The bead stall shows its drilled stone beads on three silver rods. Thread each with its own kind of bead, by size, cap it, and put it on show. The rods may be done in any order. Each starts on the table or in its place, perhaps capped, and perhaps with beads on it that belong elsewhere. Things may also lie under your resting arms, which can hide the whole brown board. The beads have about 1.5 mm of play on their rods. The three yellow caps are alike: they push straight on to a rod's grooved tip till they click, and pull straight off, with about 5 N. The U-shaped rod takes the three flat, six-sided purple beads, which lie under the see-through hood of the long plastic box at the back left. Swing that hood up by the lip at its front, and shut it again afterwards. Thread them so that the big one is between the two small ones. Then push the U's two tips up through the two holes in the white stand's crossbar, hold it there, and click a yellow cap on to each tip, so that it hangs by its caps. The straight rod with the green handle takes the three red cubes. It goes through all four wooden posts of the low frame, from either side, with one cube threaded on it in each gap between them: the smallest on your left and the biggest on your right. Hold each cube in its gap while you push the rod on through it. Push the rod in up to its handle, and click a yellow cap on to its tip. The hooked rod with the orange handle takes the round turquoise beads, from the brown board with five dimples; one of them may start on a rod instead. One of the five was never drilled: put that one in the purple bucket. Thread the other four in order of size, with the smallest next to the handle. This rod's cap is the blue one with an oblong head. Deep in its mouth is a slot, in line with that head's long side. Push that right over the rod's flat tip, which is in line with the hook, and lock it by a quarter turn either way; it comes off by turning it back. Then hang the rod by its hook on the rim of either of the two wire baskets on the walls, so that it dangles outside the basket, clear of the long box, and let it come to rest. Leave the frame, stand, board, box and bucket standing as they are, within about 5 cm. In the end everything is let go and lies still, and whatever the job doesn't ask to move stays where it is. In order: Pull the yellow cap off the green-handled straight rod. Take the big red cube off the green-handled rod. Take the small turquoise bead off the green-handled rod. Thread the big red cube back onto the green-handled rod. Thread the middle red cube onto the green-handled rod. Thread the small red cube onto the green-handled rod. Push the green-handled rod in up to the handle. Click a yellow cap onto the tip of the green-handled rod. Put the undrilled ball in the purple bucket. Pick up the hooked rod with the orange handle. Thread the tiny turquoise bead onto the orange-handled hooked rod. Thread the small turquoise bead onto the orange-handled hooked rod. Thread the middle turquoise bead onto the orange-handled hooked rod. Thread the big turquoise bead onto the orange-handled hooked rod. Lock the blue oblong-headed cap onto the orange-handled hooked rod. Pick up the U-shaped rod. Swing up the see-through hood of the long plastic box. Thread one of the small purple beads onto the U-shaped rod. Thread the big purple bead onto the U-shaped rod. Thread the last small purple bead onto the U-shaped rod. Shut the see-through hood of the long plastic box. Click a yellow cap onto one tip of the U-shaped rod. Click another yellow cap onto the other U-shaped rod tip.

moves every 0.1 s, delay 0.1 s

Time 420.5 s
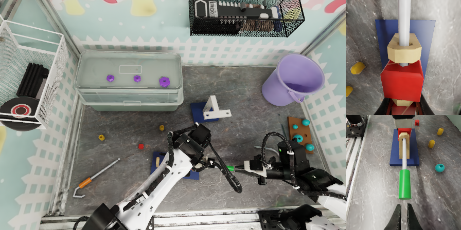C566 R572666267418557509511499599007 L518669273501600501490501400026

L498498501500500501512
L500499503
L502498504
L503499504
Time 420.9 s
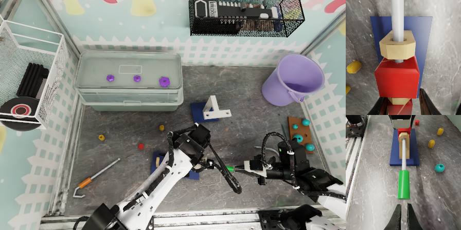C566 R572666267418557509511499599007 L517669272499600500490500401037

L503499504
L503499504
L502499503
L502500502
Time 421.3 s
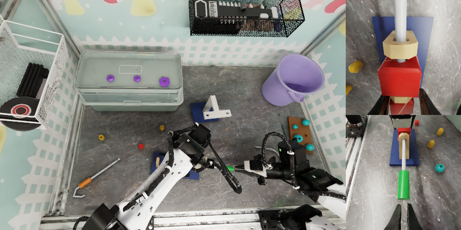C566 R572666267418556510511499599007 L518669272499600500490500401037

L502500502
L501501501
L501500501
hold
hold
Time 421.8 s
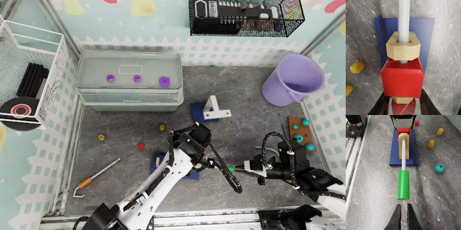C566 R572666267418556510511499599007 L518669273500600501490501401037

hold
R495503500 L500486500
R490505500 L500471500
R486505500 L500461508
R486506499 L498459514
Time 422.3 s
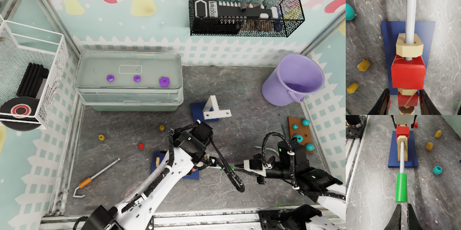C566 R571666268417555511511497599007 L520664275502600503490503401037

R491508499497501499500 L494475508497500503500
R492508499497501499500 L480492512495499505500
R492507499 L469502515494500505500
R491506498 L465502524495499504500
